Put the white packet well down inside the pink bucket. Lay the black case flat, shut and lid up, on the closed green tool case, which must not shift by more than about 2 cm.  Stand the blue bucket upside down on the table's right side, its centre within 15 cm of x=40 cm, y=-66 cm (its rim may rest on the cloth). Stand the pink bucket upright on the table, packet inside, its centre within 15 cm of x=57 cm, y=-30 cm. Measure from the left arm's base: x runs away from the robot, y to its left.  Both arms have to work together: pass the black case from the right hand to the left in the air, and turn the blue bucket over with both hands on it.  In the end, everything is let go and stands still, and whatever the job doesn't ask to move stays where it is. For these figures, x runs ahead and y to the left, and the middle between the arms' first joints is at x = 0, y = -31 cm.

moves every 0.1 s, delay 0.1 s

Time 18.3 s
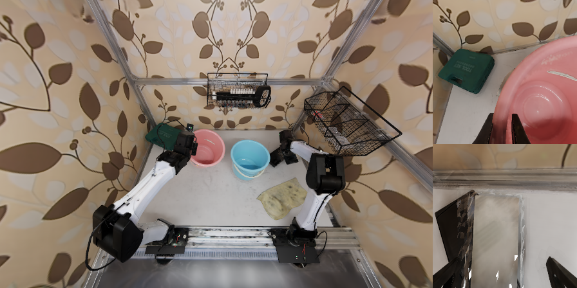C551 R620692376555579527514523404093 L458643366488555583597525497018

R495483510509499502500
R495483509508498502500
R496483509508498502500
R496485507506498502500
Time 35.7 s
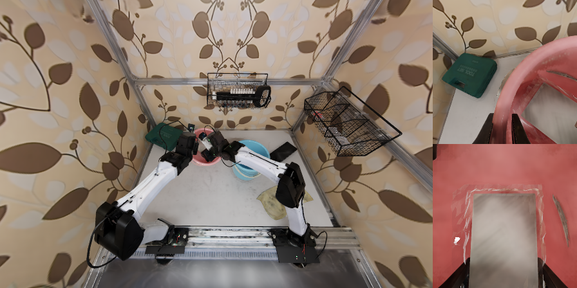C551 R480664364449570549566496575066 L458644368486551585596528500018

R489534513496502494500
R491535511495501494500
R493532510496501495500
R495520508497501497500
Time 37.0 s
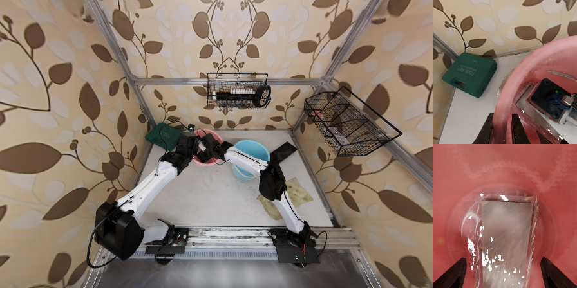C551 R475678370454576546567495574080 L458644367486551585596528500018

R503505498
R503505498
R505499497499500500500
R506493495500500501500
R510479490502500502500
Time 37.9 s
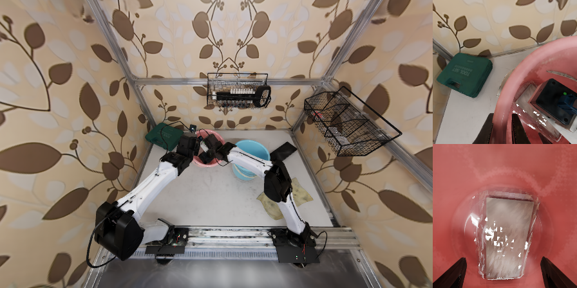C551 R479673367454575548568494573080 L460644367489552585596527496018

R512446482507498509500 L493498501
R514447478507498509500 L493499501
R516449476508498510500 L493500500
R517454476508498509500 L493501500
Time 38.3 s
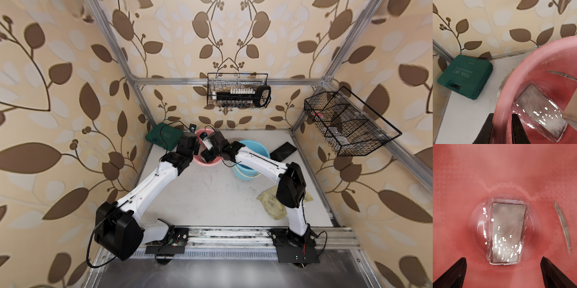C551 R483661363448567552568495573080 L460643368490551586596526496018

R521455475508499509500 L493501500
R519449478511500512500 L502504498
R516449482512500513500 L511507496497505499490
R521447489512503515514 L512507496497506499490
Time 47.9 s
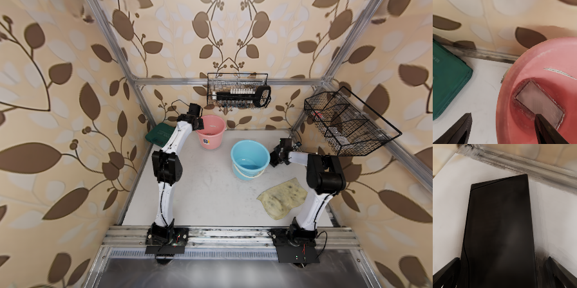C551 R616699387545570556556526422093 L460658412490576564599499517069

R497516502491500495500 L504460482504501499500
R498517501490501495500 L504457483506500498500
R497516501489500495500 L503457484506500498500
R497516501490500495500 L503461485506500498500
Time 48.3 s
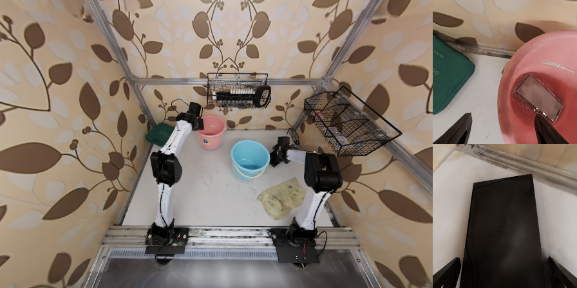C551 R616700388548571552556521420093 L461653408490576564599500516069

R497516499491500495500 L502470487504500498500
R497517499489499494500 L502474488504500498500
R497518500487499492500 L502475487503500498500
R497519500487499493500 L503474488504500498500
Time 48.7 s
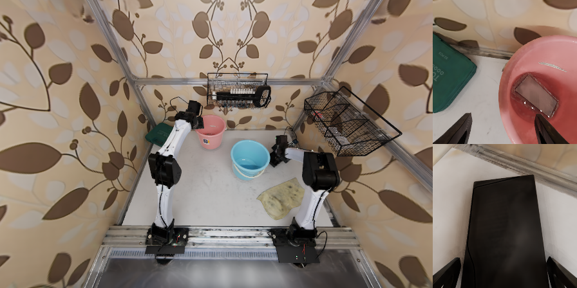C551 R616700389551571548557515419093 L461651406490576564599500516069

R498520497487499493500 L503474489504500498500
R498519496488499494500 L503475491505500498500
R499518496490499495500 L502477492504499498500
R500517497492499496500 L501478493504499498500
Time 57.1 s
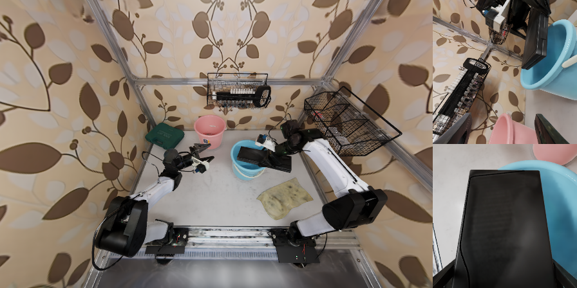C551 R552649341442580512534511594091 L492638345591496540519592466069

R467465478514480510490 L504502480511511505500
R465466477513479511490 L504504480511512505500
R468468480512481511490 L504504480511512504500
R469469481511482511490 L504505481511511504500
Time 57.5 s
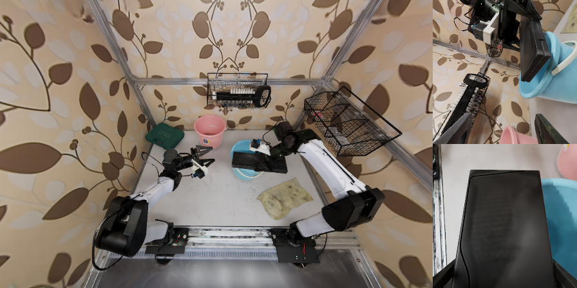C551 R543648334439579502516510598091 L494638340596497529511596475069

R473471484510484511490 L504505479512512504500
R478472488510487510490 L504505478512513504500
R482472491510490510490 L504505480511512504500
R486471494510492510490 L504505481509511504500
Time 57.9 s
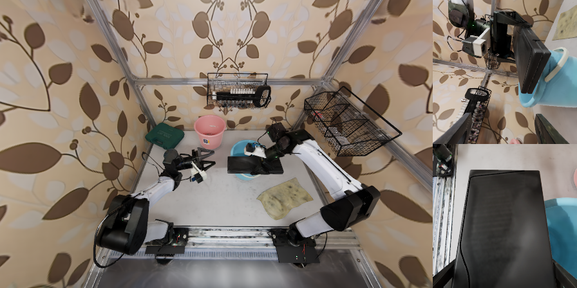C551 R538648331438578495504510599091 L495639336598497518505599485069

R489470496510494510490 L504504483508509503500
R490471497509495510490 L503504485507509503500
R490471497509496510490 L503503486507508503500
R490471497509496510490 L503502488505507503500
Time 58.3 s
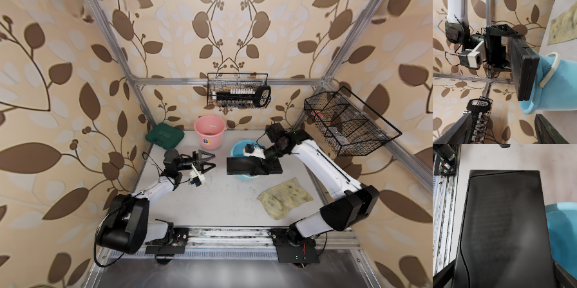C551 R537648330438578494503510600091 L495640333599499510502600492069

R490471497509496510490 L503500488505507502500
R492473497509496509490 L504498488505507502500
R494478497507497507490 L503497490504506501500
R497484497506498505490 L502496492503504501500
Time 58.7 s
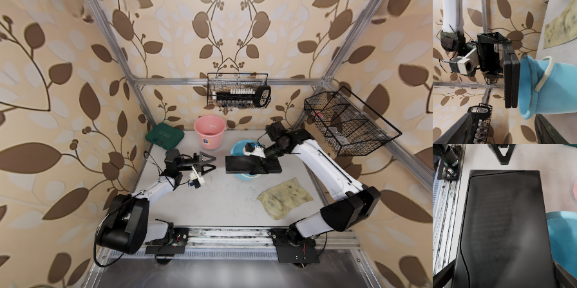C551 R535644330433574496500506600091 L496641331600501505500600496069

R498491499504499503490 L501496494502503501500
R500498501 L501495495
R500502502 L501494495
R501504502 L501494494
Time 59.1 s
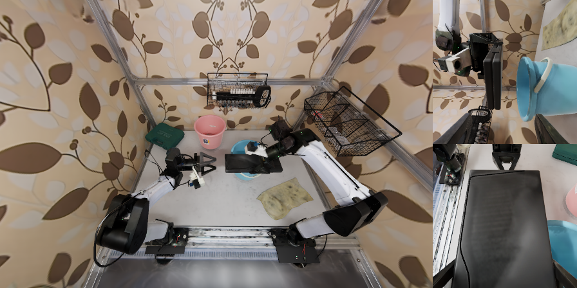C551 R535640329431572498498501600091 L496642330600501504499600497069

R501504502 L501495495
R501504501 L501496496
R501504501 L500498499
R501504501
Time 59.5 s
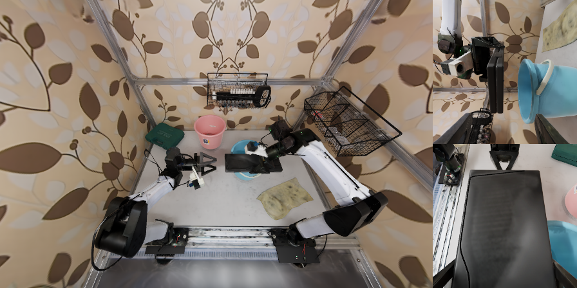C551 R535640329431572498498501600091 L496640329600501503499600498069

R501504501
R501504501
R501504501
R501504501
R501504501
R501504500
R501503501
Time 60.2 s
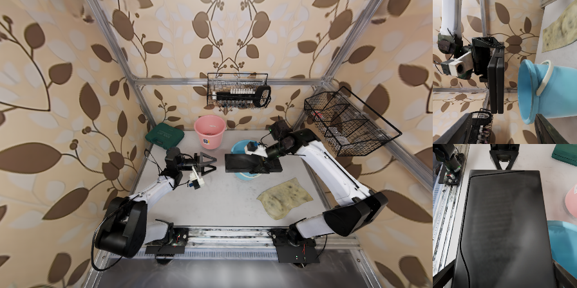C551 R535641329431572498498501600091 L496640329600502502499600497069

R501502501
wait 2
L503499500
L506499500
L515498501
L523498502
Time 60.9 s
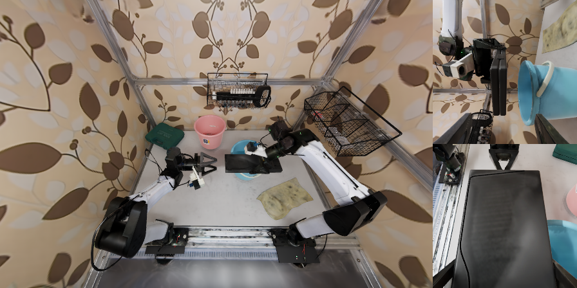C551 R535641329431572497498502600091 L498640328600501500499600498069

L527498505
L526501508498496501500
L522504510497495501500
L519505510497495501500
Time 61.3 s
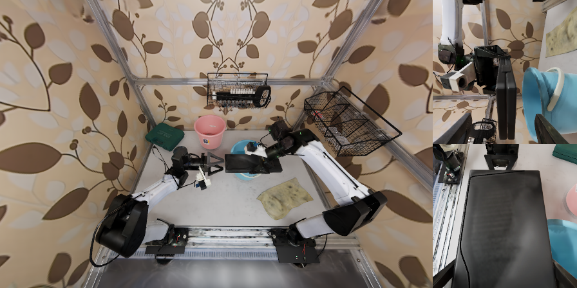C551 R535641329431573498498502600091 L506637327600501499499600501069

L516507511497495502500
L513507510497496502500
L511506509497496502500
L511508508497497501500
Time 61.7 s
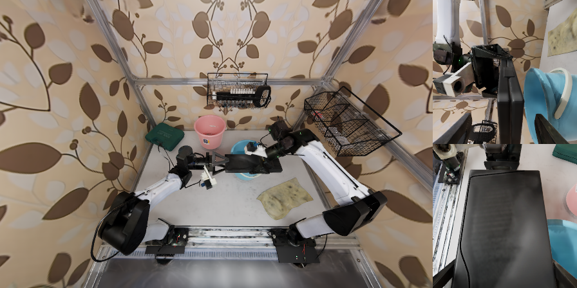C551 R535641329431573498498502600091 L511637328600501500499600501069

L509509507497497501500
L509508507497497501500
L509505507498497501500
L508504506
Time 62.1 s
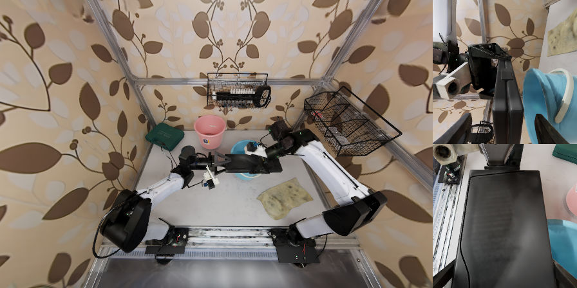C551 R535641329431573498498502600091 L513637328600502501498600500069

L505506506498498501460
L503508506497498501460
L502508506497498501460
L502505505499498501469
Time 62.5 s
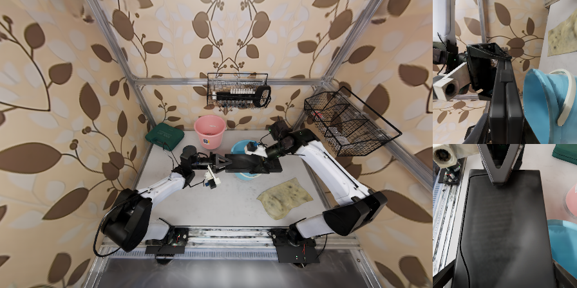C551 R535641329431572498498502600091 L514638328600503501497600498023

L502502504500498500478
L502502504500498500478
L502502504500498500478
L501502504
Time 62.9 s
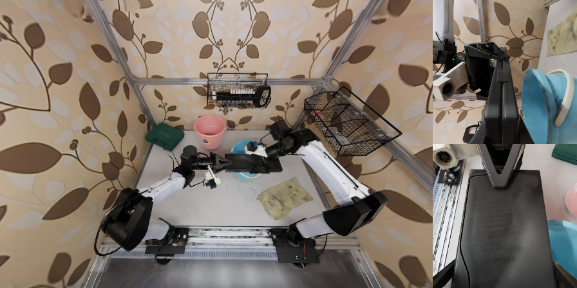C551 R535641330431572498498501600091 L514638329600503501497600499023

L501502504
L501502503
L501501503
L500501503
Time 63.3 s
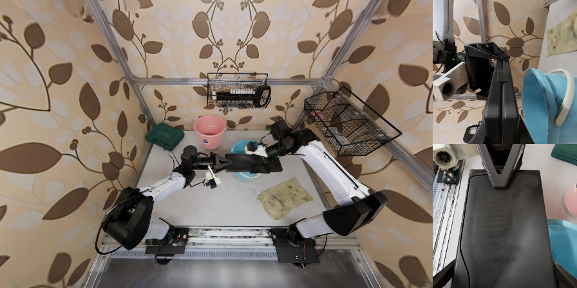C551 R535641330431573498498501600091 L514639329600502501498600499023

L500501503
L500501503
L500501503
R499500499499500500514 L500501503
L500501503
L500501503
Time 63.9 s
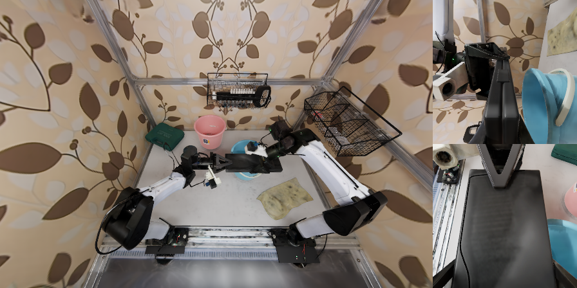C551 R535641330431573499499501600093 L515640329600503502497600498023

L498498501
R499500498 L497493499
R499500498 L497493499503501498490
R500496498 L497493499503501498490
R501492498499499502500 L497493499503501498490
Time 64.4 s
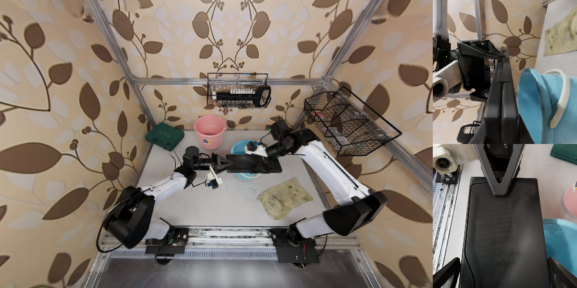C551 R535641330431573499499500600094 L515641329600504502496600496023

R505481498499500505500 L497494499
R509474497499500507500 L498495498
R515469495501500508460 L496496498501500499490
R520469495504501508460 L493496498501499499490
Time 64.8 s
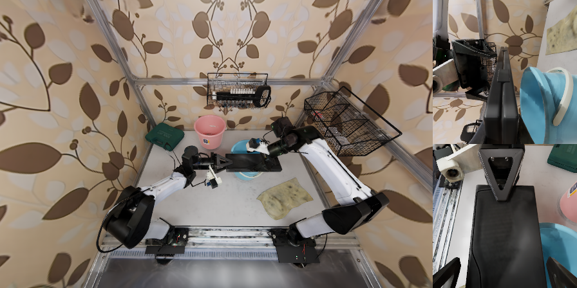C551 R536633330427568500499499600076 L514640331600503504497600497023

R527475494510503505471 L481491497502496497490
R531476492515504503492 L469487496503493496490
R531477491518504502500 L461483496504491494490
R528482491517504501500 L459479496505491493490
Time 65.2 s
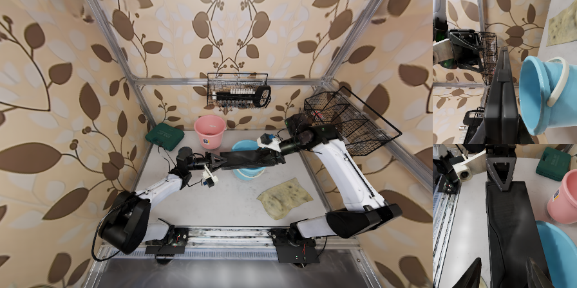C551 R544625329424564511504488599047 L505638333599501515499600496023

R526490495515503499500 L461480496505491493490
R519497499510503499500 L474486493504496495490
R519498501511503498500 L474488492504496496490
R520497500512503499500 L471490492503495497490
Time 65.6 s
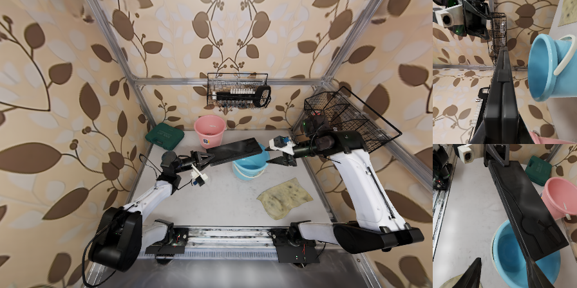C551 R550621327424562520507477597047 L493633335596495528506600500023

R524494501515504499500 L463491494503492496490
R519494501513503499500 L473492494503494497490
R518494501514502499500 L474494495503495498490
R518496503514503499500 L471497495501494498490
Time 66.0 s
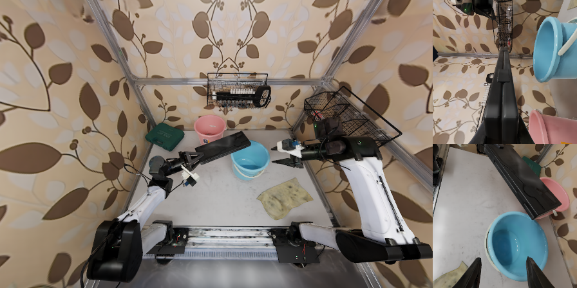C551 R555618326425559529510467594047 L481631336592491539509600503023

R523497504515504498500 L463498496501491498490
R518497503513503498500 L472499496501493498490
R518496503514502498500 L474500496501493499490
R519498504515502498500 L472503497500493499490
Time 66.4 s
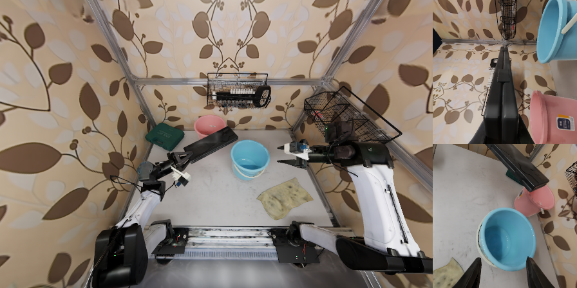C551 R560617326426555538513456589047 L468630337586488550511599505023

R522498504516504498500 L464505499500490499490
R517498503513503498500 L473505500499492499490
R517498503514502498500 L474508501499493500490
R518500505515502498500 L472512503498492500490
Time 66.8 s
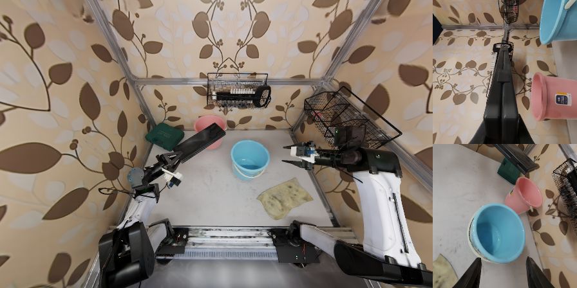C551 R565616326427551547516446583047 L457630337579487561510599508023

R522504506516503498500 L464516506497489500490
R517502504514502497500 L472514506496491498490
R516503504515501497500 L474515508497491498490
R517505505516501497500 L472517510497491499490
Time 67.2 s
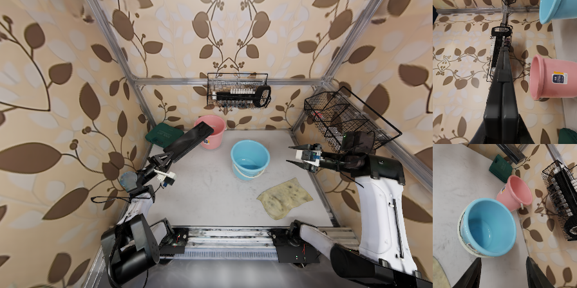C551 R571616327429545554518437576047 L446633339571488570509599508023

R521510506516502497500 L464520513497488499490
R516507505514502496500 L472517511497490499490
R516507505515501496500 L474517513499490500490
R516509505516501496500 L473517516500489501490
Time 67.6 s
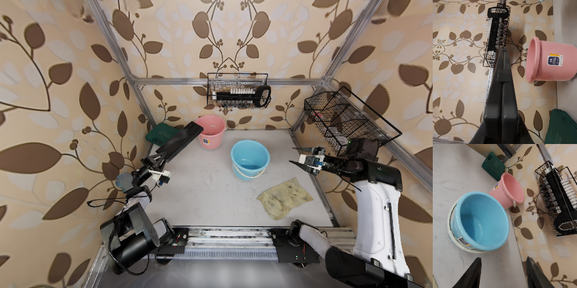C551 R575619328430539560519429568047 L436637342563490577509599506023

R520513506517502496500 L464521521499486500490
R516510506514501496500 L469516519500487500490
R515511506515501495500 L470513521501486501490
R515515506517500494500 L470512524503486503490
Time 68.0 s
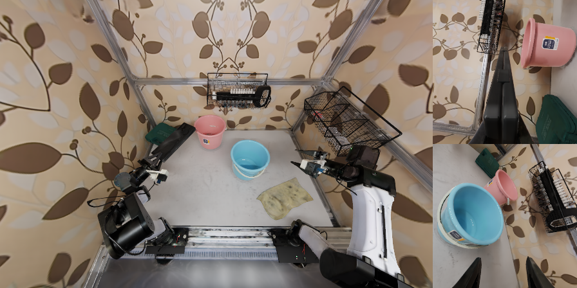C551 R579623329431532565519422559047 L426644346553491584511599503023

R517522506517501494500 L466515529503484504490
R514515505515501494500 L471512524502487503490
R513516506516500493500 L473512525502486503490
R513520506517500493500 L474512527503487504490
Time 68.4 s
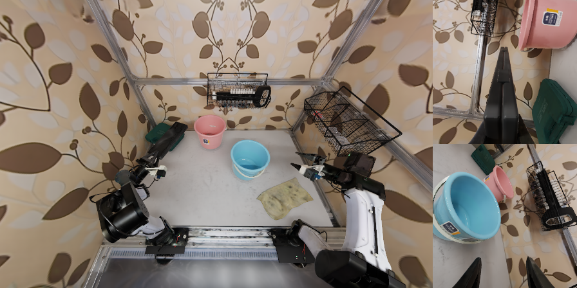C551 R583629330432526568518415550047 L418649353542492590511599503023

R514528507517500493500 L472517533502485504490
R512521506514500494500 L478514527502488504490
R510516507515500493500 L482512528503488505490
R508516508516499493500 L485511530503489506490
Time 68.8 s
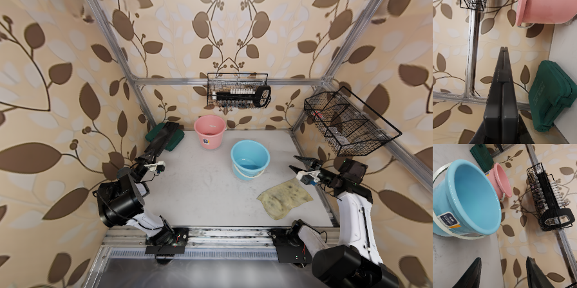C551 R585637332431520569515410541047 L408656361529494596511599502023

R508523508515500493500 L483514536503488506490
R508517507512501494500 L487510528503491506490
R507513507512501494500 L487510529504490507490
R505513508511500495500 L488509531504490507490
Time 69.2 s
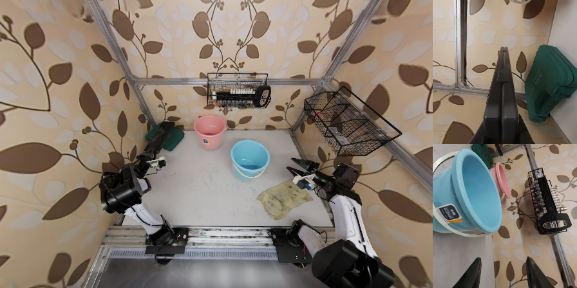C551 R585643333430515569511405531047 L402663369518497598511599501023

R504519508510500496500 L488512538504489508490
R504515508508501497500 L492508529504491507490
R501513508509500496500 L492508529504491507490
R499511509510500496500 L492509530504491508490
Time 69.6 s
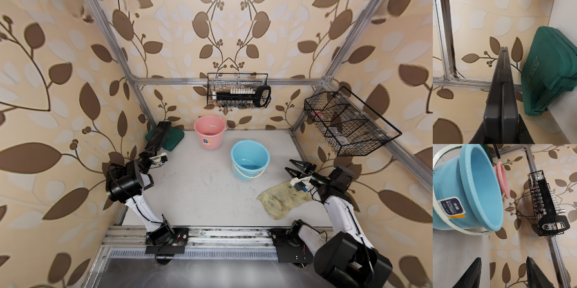C551 R585649334428511569509403524047 L398670379507500600509600500023

R499514508509500496500 L492509533505491508490
R498515510510500497500 L495513531504493507490
R496513512511500496500 L497514527503494507490
R492512513512499497500 L501513522503497507490
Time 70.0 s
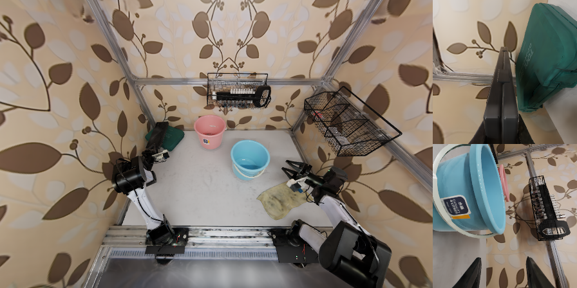C551 R582655337425507566508402520047 L393679388497502600507600498023

R491508514514500496500 L505512518502499507490
R496501512513502496500 L508504512503501506490
R497497512513504497500 L510502511503503506490
R497496512512504497500 L510502510503503506490
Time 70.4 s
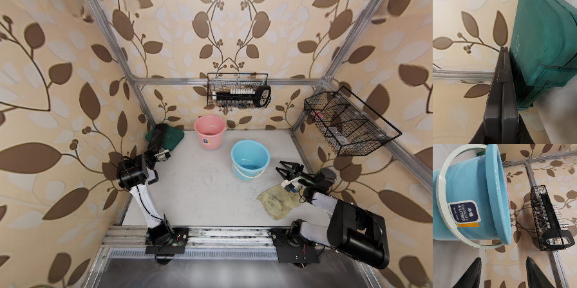C551 R578658339421503561506401513047 L392684391494504600506600496023

R495500512510504499500 L511505511503503505490
R497501511509505499500 L512506509502503505490
R499499510508506499500 L512506508501504504490
R500498509508506500500 L512506506501504503490
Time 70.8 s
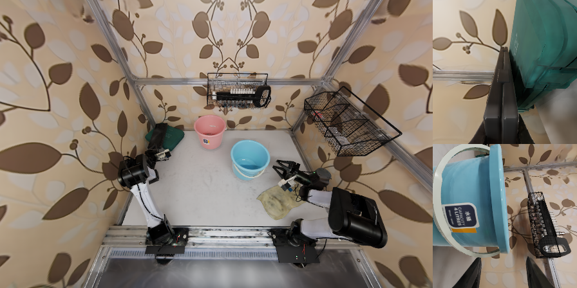C551 R575660342418500558505400507047 L391685393493503600504600497023

R500499509507506500500 L512507506500504503490
R500501510506506501500 L513509506500504503490
R502498508505506500500 L513508505500504502490
R504496507505507500500 L513508505500504502490
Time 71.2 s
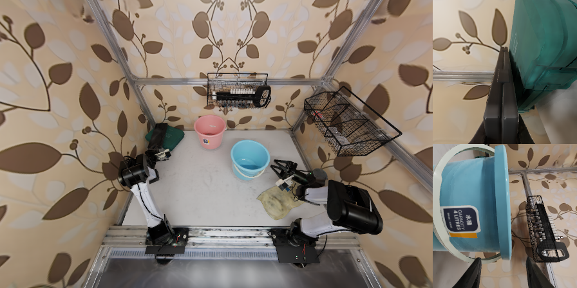C551 R572661343417498556505400504047 L391686393493502600503600498023

R506495507504508500500 L513508504499504502490
R507496507503508501500 L513508505499504502490
R507497506502508501500 L513508505499504502490
R507497506502507501500 L513508505499504502540
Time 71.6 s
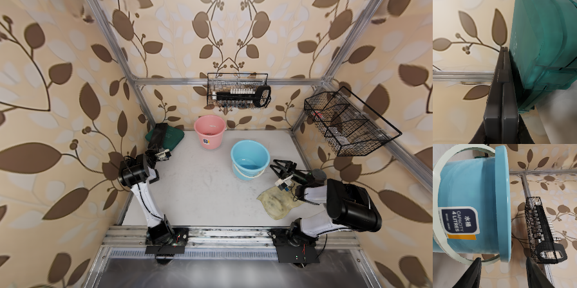C551 R572660343417497556504400501047 L391686393493502600503600498023

R506499505501507501500 L513508504499504502540
R505500504500505501500 L514509504499504501535
R504501502500503501500 L513513502497503500506
R502501501 L509517500495502499500
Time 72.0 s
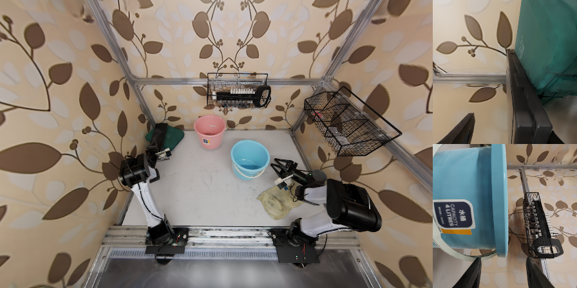C551 R573660344420496560505400499047 L393684395495499600500600501065

L504516499495501499500
L501513498496501499500
L500511498496500498500
L500509498497500498500
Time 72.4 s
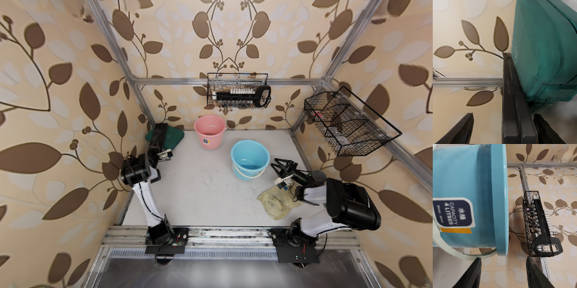C551 R574660345421495561505400499047 L394686395496501600500600499065

L500506498
L500504498
L500502499
hold
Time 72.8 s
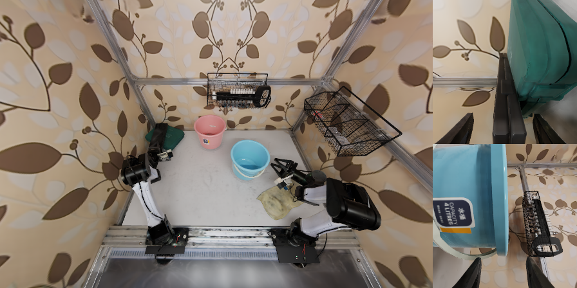C551 R574660345421495561505400499047 L395687395496503600501600497065

hold
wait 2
L501499495
L500499490
L501496478
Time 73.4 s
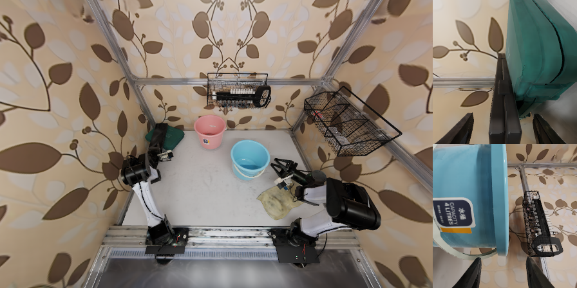C551 R574660345421495561505400499047 L395690393497505600502600495065

L501488470
L506476464504503502480
L512470464504506501480
L512467475506506502489
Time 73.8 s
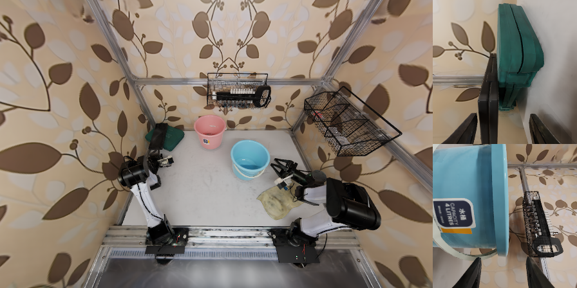C551 R573660344420496560505400499047 L398692382499510599505599490046

L519461481507509503500
L525460483506511502500
L531461479505513501500
L535462479504515501500
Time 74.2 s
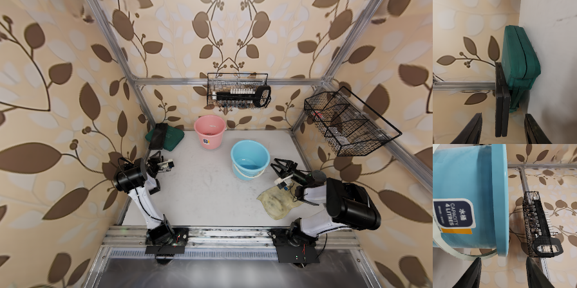C551 R573660344420496560505400499047 L405684375508508599504600492046

L538468480503516500500
L540473481502517499500
L529480488501512499500
L533482490501514499500
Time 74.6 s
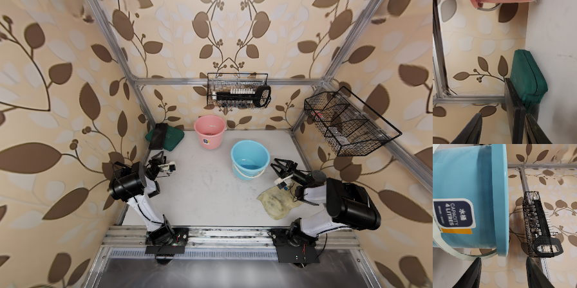C551 R573660344420496560505400499047 L415677369522506597503600493046

L537482490501515499500
L543480488501517498500
L547479489501518498500
L547481491502519498500
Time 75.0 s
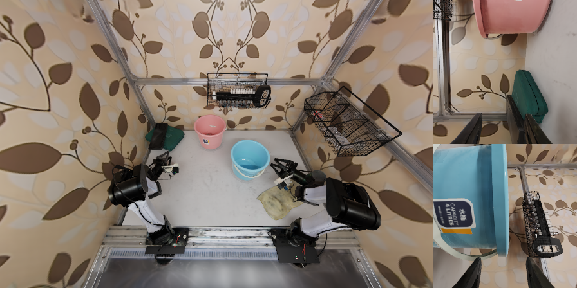C551 R573660344420496560505400499047 L427673366537505593504600493046

L545484492501518498500
L545487494501518498500
L546486496501518497500
L543486498502517497500
